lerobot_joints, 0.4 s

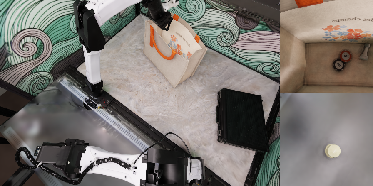R joints 121 123 99 -34 0 -1, -277 160 102, -28 45 -85, 85 53 1, 55. L joints -15 108 114 -66 0 1, 441 181 260, 49 -14 -86, -28 -96 0, 64. Camera -96 -78 712, 33 25 -91, 60 -80 0
{"right_j1.pos": 120.7, "right_j2.pos": 122.9, "right_j3.pos": 99.4, "right_j4.pos": -34.0, "right_j5.pos": -0.5, "right_j6.pos": -1.1, "right_grip.pos": 58, "left_j1.pos": -14.9, "left_j2.pos": 107.8, "left_j3.pos": 113.8, "left_j4.pos": -65.9, "left_j5.pos": -0.4, "left_j6.pos": 0.9, "left_grip.pos": 68}

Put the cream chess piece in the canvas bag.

{"right_j1.pos": 120.1, "right_j2.pos": 125.5, "right_j3.pos": 100.8, "right_j4.pos": -31.7, "right_j5.pos": -0.4, "right_j6.pos": 0.3, "right_grip.pos": 58, "left_j1.pos": -0.5, "left_j2.pos": 90.7, "left_j3.pos": 101.6, "left_j4.pos": -65.2, "left_j5.pos": -0.7, "left_j6.pos": 0.2, "left_grip.pos": 68}
